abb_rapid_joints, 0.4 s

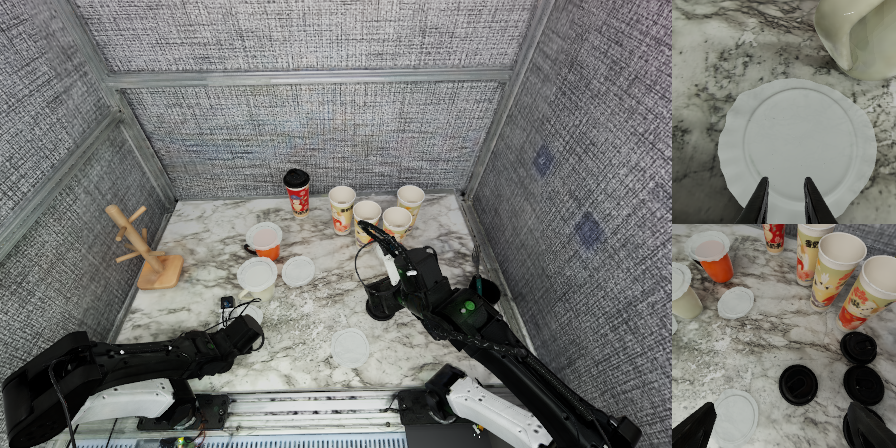R joints 35 44 48 -45 8 7, 218 -177 234, 69 32 -65, 42 -91 1, 93. L joints -50 66 13 -13 -35 -51, 195 218 16, 64 12 -76, 14 -99 -4, 25. Camera -170 -67 874, 66 0 -75, -2 -100 -2
T_ROB_R: MoveAbsJ [35.5,44.3,48.3,-44.9,8.2,6.7], vmax, fine, tool0;
T_ROB_R: g_MoveTo 93.0;
T_ROB_L: MoveAbsJ [-50.2,66.4,12.8,-13.3,-34.8,-50.6], vmax, fine, tool0;
T_ROB_L: g_MoveTo 25.1;

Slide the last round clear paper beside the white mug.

T_ROB_R: g_MoveTo 93.2;
T_ROB_L: MoveAbsJ [-59.4,73.4,16.8,-15.5,-32.6,-56.7], vmax, fine, tool0;
T_ROB_L: g_MoveTo 25.7;
